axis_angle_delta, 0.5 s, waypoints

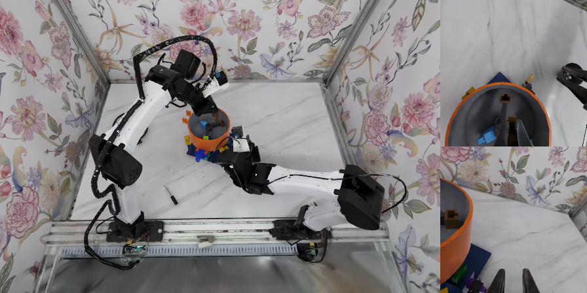R 280 -94 192, 95 -13 -27, -5 -95 30, 17. L 354 13 270, 15 -62 -77, -92 -37 12, 7. Camera -159 4 903, 50 -1 -87, -1 -100 0

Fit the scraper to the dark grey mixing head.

right position: 0.5 -0.3 -0.4; rotation: -0.52 -0.12 -0.84 1.6; gripper: 1.8
left position: 1.0 -1.8 0.5; rotation: -0.35 -0.86 -0.36 10.1; gripper: 0.0
